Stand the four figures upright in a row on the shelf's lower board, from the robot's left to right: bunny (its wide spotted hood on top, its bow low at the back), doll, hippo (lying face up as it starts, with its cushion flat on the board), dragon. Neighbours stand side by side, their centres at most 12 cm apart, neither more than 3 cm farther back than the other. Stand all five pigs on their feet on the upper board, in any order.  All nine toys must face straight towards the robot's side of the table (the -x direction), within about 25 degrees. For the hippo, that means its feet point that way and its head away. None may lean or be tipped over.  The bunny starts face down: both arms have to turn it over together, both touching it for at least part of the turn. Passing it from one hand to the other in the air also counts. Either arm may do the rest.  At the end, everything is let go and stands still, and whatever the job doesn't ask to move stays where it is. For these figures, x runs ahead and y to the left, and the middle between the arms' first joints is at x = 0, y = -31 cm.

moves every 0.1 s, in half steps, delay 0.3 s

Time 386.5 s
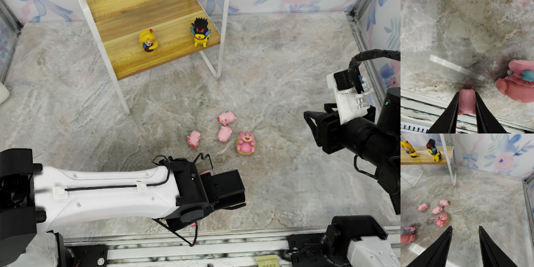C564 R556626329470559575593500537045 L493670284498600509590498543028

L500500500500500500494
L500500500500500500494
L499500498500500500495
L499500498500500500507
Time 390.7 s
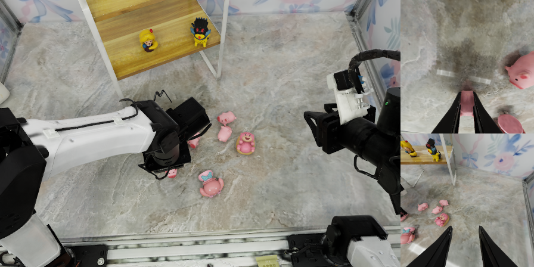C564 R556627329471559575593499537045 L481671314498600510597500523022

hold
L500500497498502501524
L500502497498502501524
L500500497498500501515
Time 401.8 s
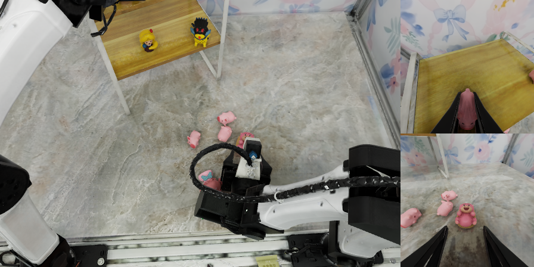C564 R526662321514541590599500484061 L465587376495556583600503504023

L511506527506504498500
L510506520
L506504511
L502502503
hold
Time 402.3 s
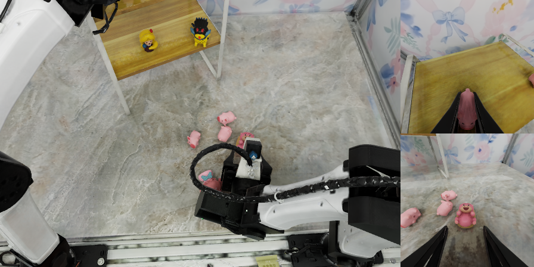C564 R526662321514541590599500484061 L466587379496554584600501504023

hold
L498502497
L498502497
L498502497
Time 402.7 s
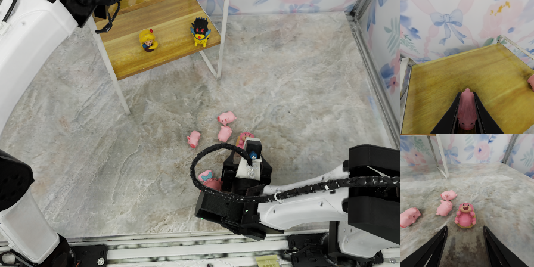C564 R526662321514541590599500484061 L467587380498553585600501502023

L498502497
L498502497
L498502497
L498502497
L498502497497500500522
L498502497497500500522
L499500498497500500514
hold
L503494500
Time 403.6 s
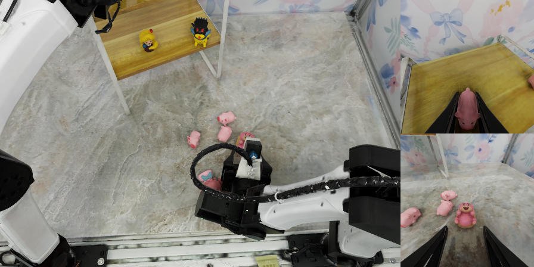C564 R526662321514541590599500484061 L467588380497553585600501502038

L502490503
R491504517501500504500 L503488488
R480510533502500509500 L504486472502498499500
R482514542503500508500 L504480449
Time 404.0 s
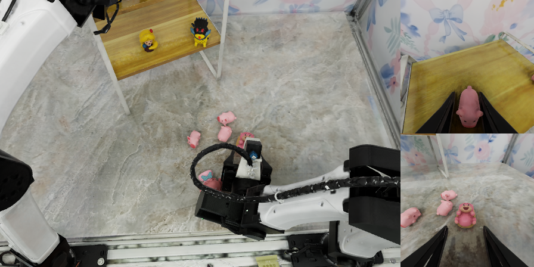C564 R526662321514541590599500484061 L466589379497555584600502502045

R486518544 L498472428498496501500
R492518536502498499500 L501456419503498500500
R494516532 L499442420508500497500
R497512525500498497500 L492456443508498497500
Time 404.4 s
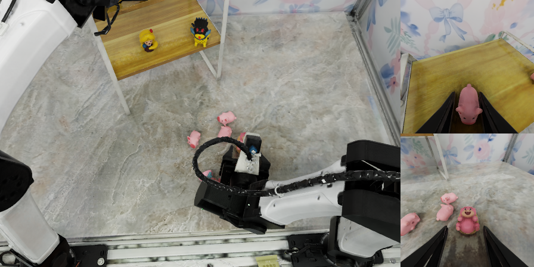C564 R525663325514541590599503483061 L467589377497556583600502502045

R499512521 L489476466
R504512515499500496500 L491494482
R507514510 L495504486
R505512506498502497495 L495500486
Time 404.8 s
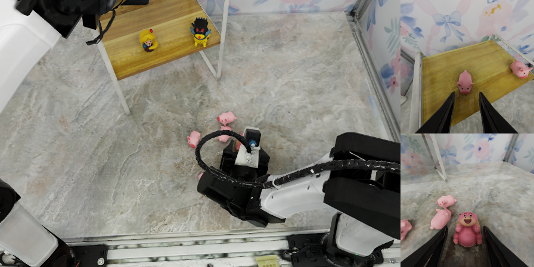C564 R526665329515541590598503482061 L468582368499554584600500501045

R502512503498500497495 L495498486
R498510504498500497494 L496494488
R497510502498500497494 L497490490
R497508502499500498494 L495488494
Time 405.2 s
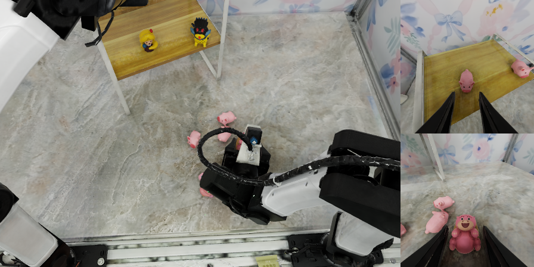C564 R527666331516541590598502482058 L468583368498554584600501502045

R497508502499500498494 L496492495
R497506502499500498494
R495502504500500500494
R495498504501500502494 L502504503
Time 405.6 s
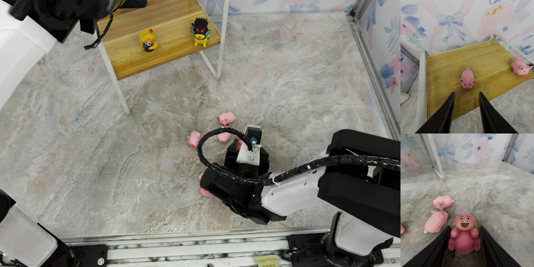C564 R528667331516541590598501482050 L467581366497553585600501502045

R494496502501500502494 L502502503
R496496501501500502495 L502502503
R497496502501500502495 L502502503
R506488495499500496507 L502502503
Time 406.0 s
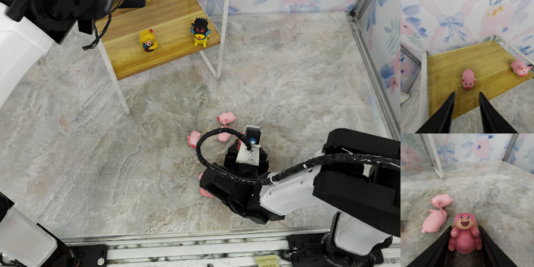C564 R528667331517542589598500482045 L467581366497553585600501503045

R512478489497500490500 L502502503
R513456487498500491500 L502502503
R513436490502500496500
R524428512511500504500
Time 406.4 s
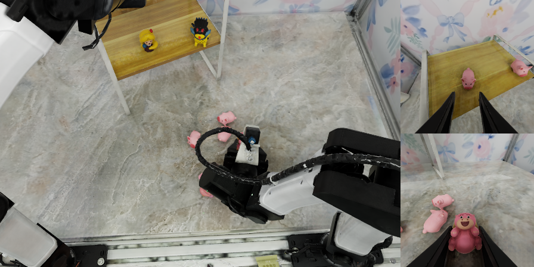C564 R528667331517542589598499482045 L467581366497553585600501503045

R537432532518498507500 L502502503
R543444540519498505500
R554454544517500502500
R546452548516498505500
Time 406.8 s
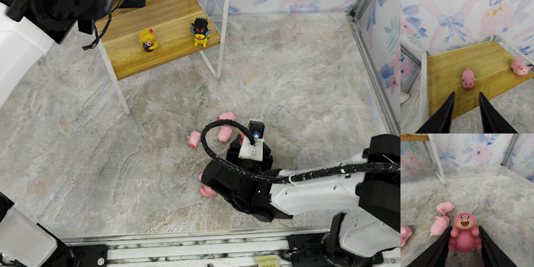C564 R529658331516540590598500482045 L467581366497553585600501503045

R539458541515498506500
R532490541502508506500
R523522543492518506500
R514530535489518506500
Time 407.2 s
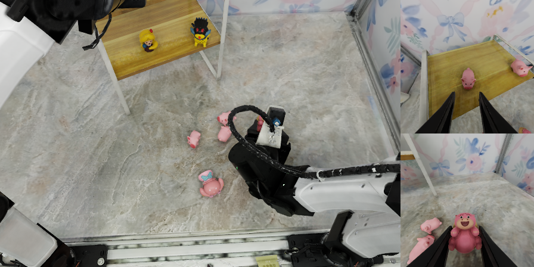C564 R540653338520535592598501478045 L467581366497553585600501503045

R509536538490518507500
R508532537494516509500
R508532540497514510500
R503522530499510508500
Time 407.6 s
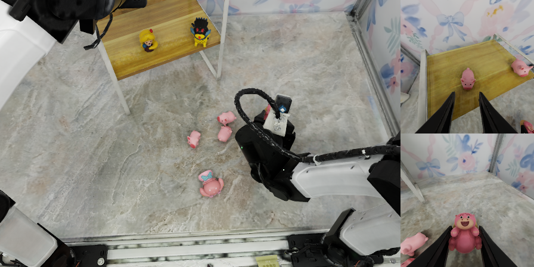C564 R545656345528537588595500470045 L467582366497553585600501503045

R499516518502506509500
R497512515504502509500
R497514512506502508500
R498512511506502508500
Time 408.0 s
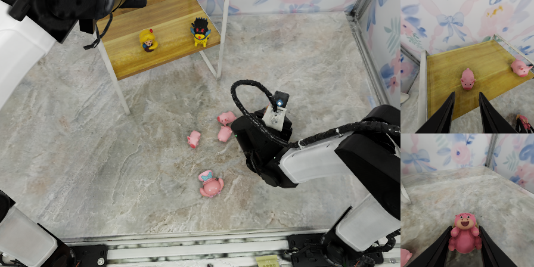C564 R547662350535541584593498463045 L467581366497553585600501503045

R496510508506500505500
R498508504504500505500
R500508503
R503510500
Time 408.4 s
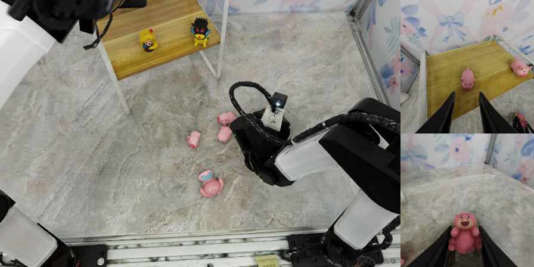C564 R547665351535542584592499462045 L467581366498553585600501502045

R503506500
R502504499
hold
hold
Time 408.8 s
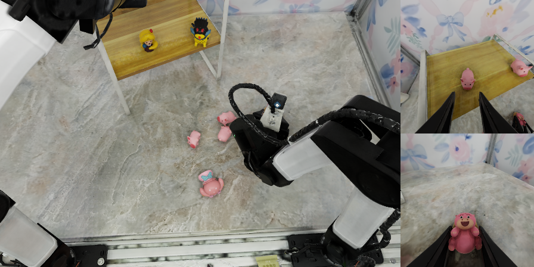C564 R547667352535541584592499462045 L467581366498553585600501502045

R502502496
R502502496
R502502496
R502502496
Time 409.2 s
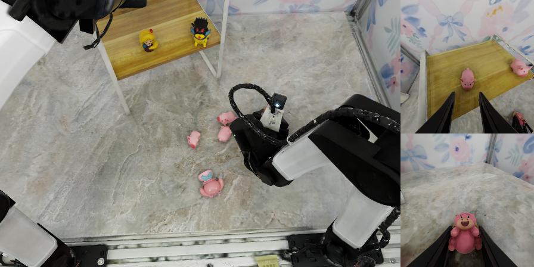C564 R547667352535541584592500462045 L467581366498553585600501502045

hold
hold
hold
hold
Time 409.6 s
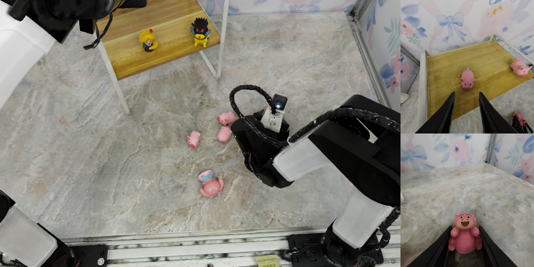C564 R547667352534541584592501462045 L467581366498553585600501502045

R500500500500500500520
R500500500500500500520
R500500500499500498512
hold
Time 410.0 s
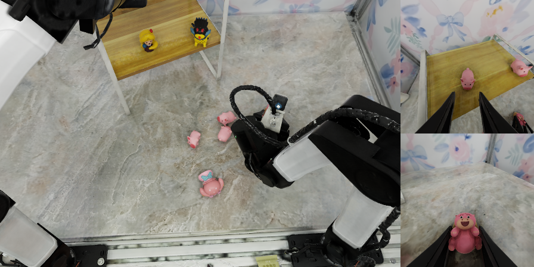C564 R547667352534541584592501462048 L467581366498553585600501502045

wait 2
R500488500505502496500
R500474497511504494500
R499468498519506495500
R496464498528508497500
R495476496526508498500
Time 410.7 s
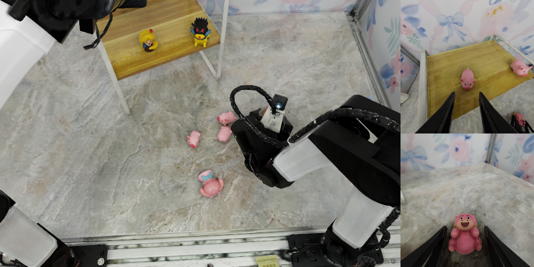C564 R547667352535541585592501462064 L467581366498553585600501502045

R495492494519506495500
R500506493511504494500
R501514492505502494500
R502510493504502495495
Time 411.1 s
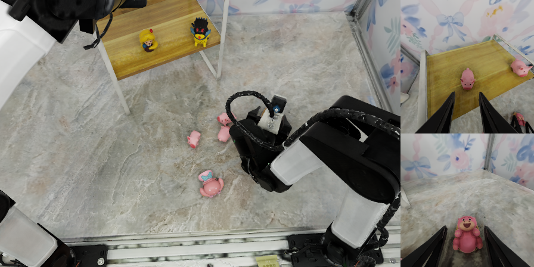C564 R546664351536533587592503461064 L467581366498553585600501502045

R501502494502502496495
R500494497503502498494
R500494497503502498494
R502494499503502498494
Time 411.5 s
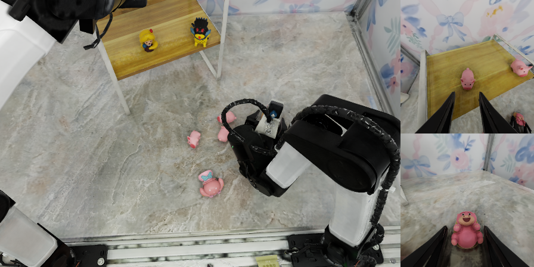C564 R546667351537530588592501460061 L467581366498553585600501502045

R502494499503502498494
R502496499502502499494
R502498499502502499494
R500500497500500500494
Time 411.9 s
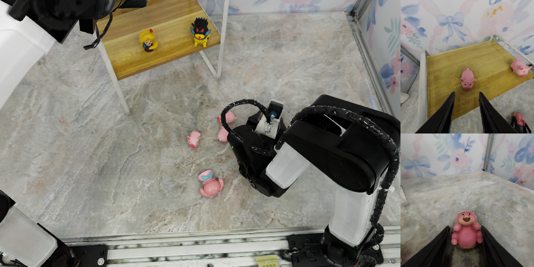C564 R546666350538530588592501460053 L467581366498553585600501502045

R500502500500500500494
R500502500500500500494
R500502500500500500495
R500502500500500500495
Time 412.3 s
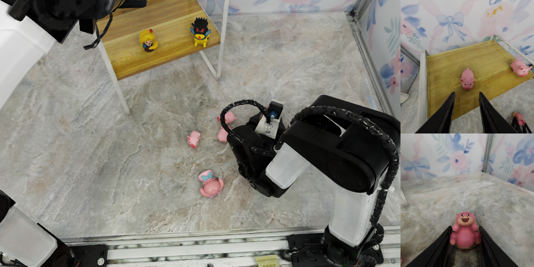C564 R546666350539529588591501459046 L467581366498553585600501502045

R504494495498500497507
R506488491492500493500
R502472486494500495500
R499458483497500500500
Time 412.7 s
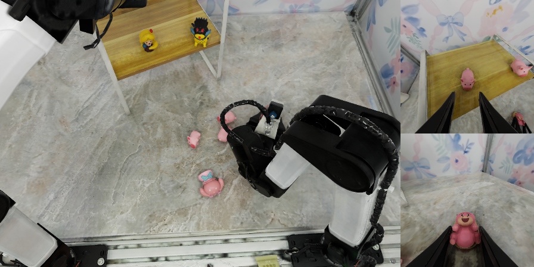C564 R546666350539529588591501459046 L467581366498553585600501502045

R496454485
R497462487502502503500
R502478489
R502488493
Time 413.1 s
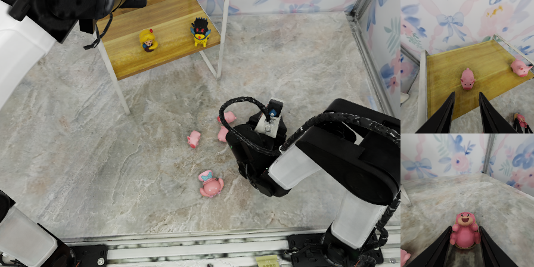C564 R545662349538529588592499461046 L467581366498553585600501502045

R503490498
R503488500
R501486502504502505500
R501486502504502505500
